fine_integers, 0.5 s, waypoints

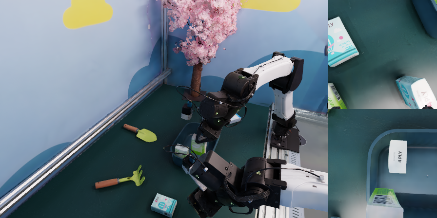R 290 72 162, 44 6 -90, 3 -100 -5, 19. L 219 249 119, 46 -34 -82, -39 -91 16, 75. Camera 157 611 651, 38 -74 -56, -89 -46 0
29021,7245,16229,-30090,-331,-7004,1921,21882,24905,11937,27247,-4877,7723,7504

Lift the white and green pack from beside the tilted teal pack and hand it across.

28920,5730,15684,-30812,-9,-7119,1606,17912,32264,8501,30924,1917,6347,7550
